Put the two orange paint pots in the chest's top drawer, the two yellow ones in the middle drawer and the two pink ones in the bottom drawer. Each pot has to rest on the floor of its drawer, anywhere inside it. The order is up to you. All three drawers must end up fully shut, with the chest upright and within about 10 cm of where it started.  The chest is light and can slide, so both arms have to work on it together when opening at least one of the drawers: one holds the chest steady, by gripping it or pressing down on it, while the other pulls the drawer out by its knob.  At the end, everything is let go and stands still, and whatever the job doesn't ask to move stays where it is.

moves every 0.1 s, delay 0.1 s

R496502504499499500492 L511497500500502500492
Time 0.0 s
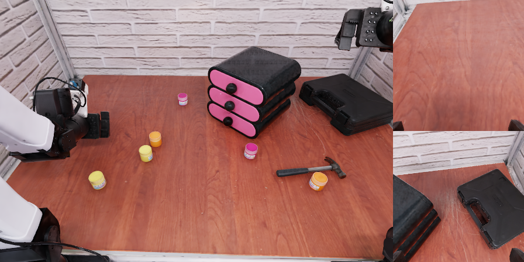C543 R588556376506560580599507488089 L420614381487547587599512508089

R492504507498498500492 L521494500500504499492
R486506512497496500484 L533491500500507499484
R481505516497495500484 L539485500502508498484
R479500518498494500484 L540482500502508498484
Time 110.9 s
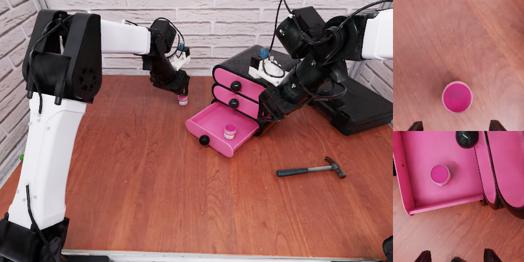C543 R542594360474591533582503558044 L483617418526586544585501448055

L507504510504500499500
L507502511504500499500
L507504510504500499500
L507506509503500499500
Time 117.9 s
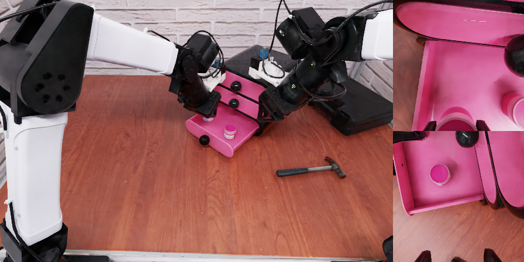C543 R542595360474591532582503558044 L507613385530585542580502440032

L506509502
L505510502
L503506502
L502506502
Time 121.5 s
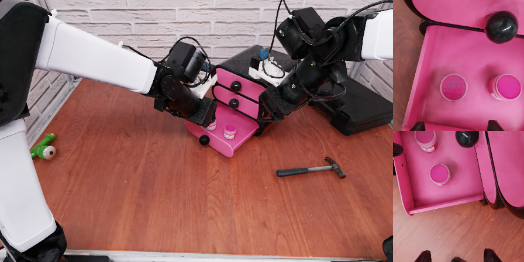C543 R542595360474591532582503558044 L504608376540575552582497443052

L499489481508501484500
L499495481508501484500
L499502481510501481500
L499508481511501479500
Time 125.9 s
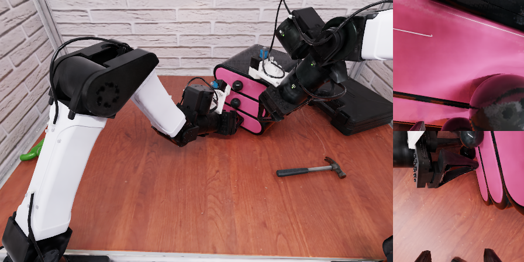C543 R542595360474591532582503558044 L529623392568539562573470438052

L500499502
hold
L495493496
L490487490
L483480483505501502500
L478471476509504504500
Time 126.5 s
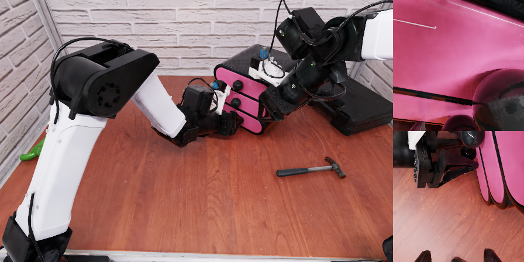C543 R542595360474591532582503558044 L528624391568540562573470439052

L479460477514505506500
L480454479518506508500
L484457484517505509500
L486464486514504511500
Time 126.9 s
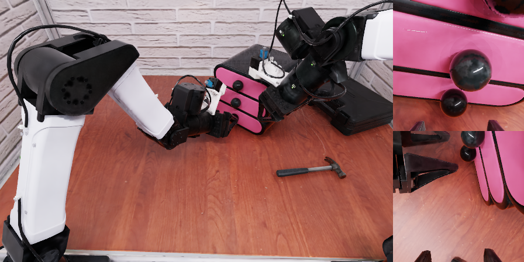C543 R542595360474591532582503558044 L523615385567538563573480434052

L489465488511502513500
L488467485509501517500
L490479486505501514500
L491490489502501510500
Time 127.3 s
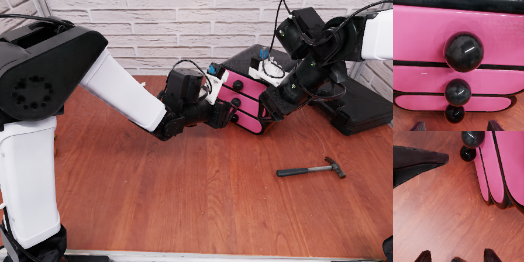C543 R542595360474591532582503558044 L521602384565535567573496432052

L492502493500501507500
L493504493499501506500
L495500494500501504500
L495498494500501503500
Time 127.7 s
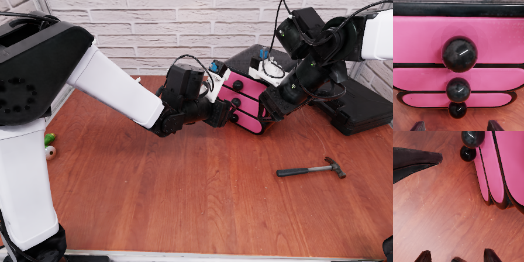C543 R542595360474591532582503558044 L520602383562539568574500432052

L496496495
L497496495
L498499496
L499504497
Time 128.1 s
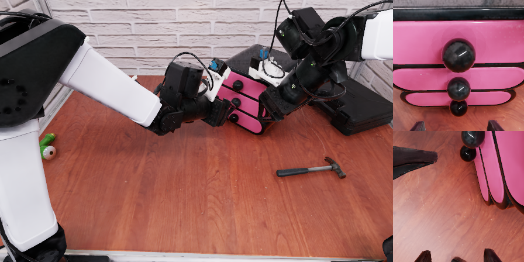C543 R542595360474591532582503558044 L519600382562539568573502432052

L500504498
L500502499
hold
hold
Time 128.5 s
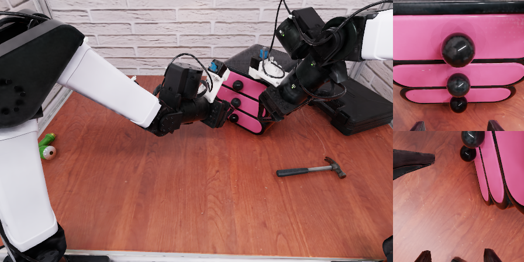C543 R542595360474591532582503558044 L518601381562540568573502432052

hold
hold
hold
hold
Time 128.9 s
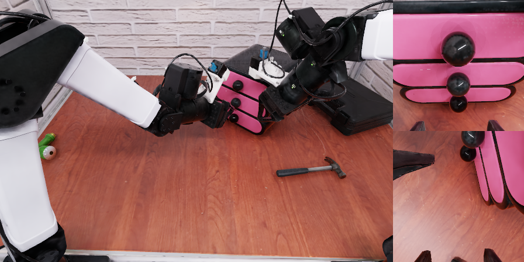C543 R542595360474591532582503558044 L518601381562540568573502432052

hold
hold
hold
hold
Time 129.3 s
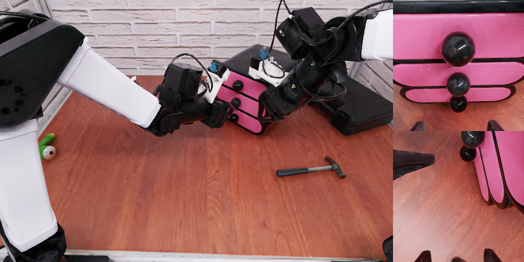C543 R542595360474591532582503558044 L518601381562540568573502432052

hold
hold
hold
hold
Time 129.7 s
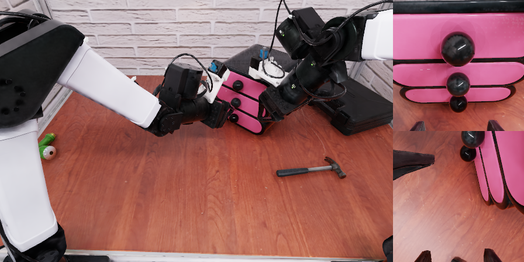C543 R542595360474591532582503558044 L518601381562540568573502432052

done
